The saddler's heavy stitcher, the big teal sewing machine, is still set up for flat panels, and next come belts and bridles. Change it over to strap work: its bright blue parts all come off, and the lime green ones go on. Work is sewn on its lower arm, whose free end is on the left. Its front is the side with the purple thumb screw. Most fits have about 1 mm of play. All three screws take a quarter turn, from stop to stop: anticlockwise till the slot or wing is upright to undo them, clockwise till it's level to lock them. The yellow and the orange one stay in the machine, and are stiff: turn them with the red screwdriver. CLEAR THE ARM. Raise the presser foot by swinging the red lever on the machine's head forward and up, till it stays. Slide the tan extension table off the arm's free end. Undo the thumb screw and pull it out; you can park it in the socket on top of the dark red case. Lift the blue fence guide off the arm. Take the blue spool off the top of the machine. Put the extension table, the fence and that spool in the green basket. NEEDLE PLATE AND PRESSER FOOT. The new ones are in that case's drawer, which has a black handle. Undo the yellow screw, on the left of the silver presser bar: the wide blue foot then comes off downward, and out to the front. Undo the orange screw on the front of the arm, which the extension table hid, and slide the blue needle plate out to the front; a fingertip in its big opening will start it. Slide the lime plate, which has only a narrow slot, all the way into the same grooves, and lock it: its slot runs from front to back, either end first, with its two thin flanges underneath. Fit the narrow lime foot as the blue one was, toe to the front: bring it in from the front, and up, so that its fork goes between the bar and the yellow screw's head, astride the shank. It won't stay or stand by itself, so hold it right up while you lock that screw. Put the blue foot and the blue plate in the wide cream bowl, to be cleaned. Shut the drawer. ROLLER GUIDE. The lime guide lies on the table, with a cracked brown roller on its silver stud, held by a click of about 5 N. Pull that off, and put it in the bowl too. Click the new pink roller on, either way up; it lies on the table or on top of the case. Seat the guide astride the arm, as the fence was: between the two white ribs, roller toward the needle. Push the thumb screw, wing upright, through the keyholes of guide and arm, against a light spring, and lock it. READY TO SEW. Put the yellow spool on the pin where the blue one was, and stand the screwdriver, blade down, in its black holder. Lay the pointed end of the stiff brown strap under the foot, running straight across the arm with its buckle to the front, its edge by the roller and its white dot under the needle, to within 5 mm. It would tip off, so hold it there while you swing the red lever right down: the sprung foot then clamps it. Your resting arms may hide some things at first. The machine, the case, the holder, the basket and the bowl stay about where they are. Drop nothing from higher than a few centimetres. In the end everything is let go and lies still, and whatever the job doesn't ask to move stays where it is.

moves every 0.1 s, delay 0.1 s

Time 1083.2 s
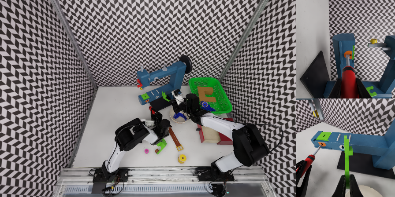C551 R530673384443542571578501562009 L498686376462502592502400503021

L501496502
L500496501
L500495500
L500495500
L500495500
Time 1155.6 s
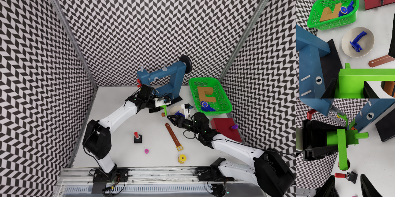C551 R524671351420526555549581533046 L517669371568565532506539408036

R491493506504499504500
R492492504504499504500
R494492502503499503500
R497491500503500503500
R497491500503500503500
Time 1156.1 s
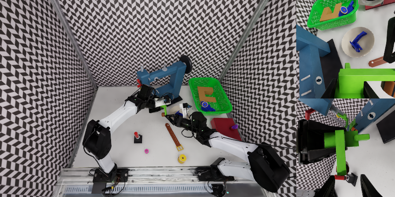C551 R522672353420524555548581534046 L517669371568565532506539408036

R498493499502500503500
R498494499502500502500
R499496500
R500498500
hold
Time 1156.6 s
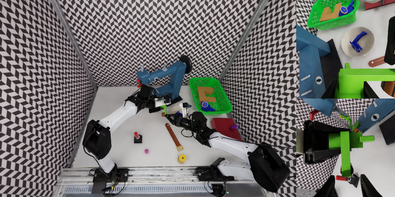C551 R521670353419521555546581537046 L517669371568565532506539408036

hold
hold
R496502503
R492503505
R489503507
R492501507
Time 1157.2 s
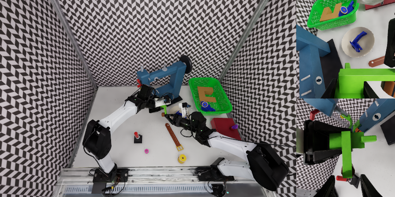C551 R519671353419522554546581536046 L517669371568565532506539408036

R494499507
R494498507
R493500508
R492501508
R493501508
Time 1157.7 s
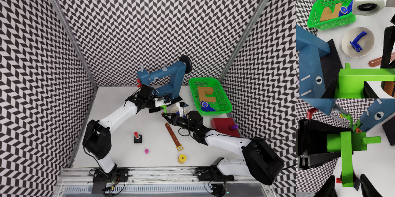C551 R517671355419522554546581537046 L517669371568565532506539408036

R495500506
R497500504
R499499503
R499500503
R499500503
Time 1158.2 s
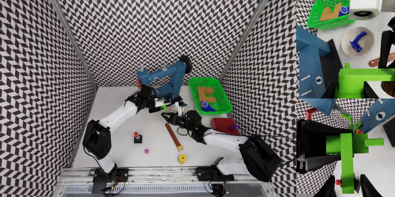C551 R515671356419521554546581537046 L517669371568565532506539408036

R499500503
R499501502
hold
hold
hold
hold
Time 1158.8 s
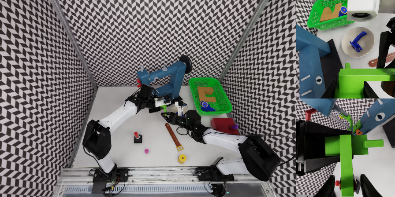C551 R515671357419521555546581537046 L517669371568565532506539408036

hold
R500500500500500500460
R500500500500500500460
R500500500500500500475
R500499499500499501476
R500499499500499501476
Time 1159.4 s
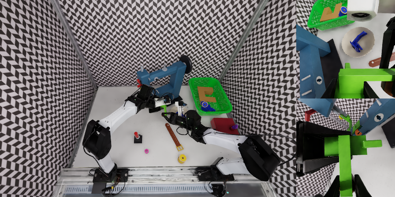C551 R515671357420521555546581536025 L516669371568565533506539408036

R500500499500499501476
R498503498499499500490
R496506497498498499490
R494509496497498499490
R493511494497497498490
R491513493496497498490
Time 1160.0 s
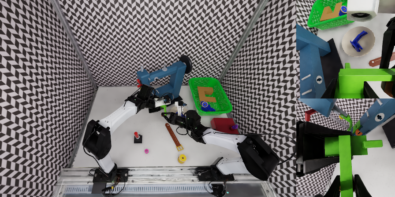C551 R515672357419521555546581536025 L516669371567566533507539408036

R491515491496496497490 L502498501
R491516491495496497490 L502496501
R490518489494495497490 L504495501
R491518489494495496490 L504495501
R490520488494495496490 L505494501502501498490
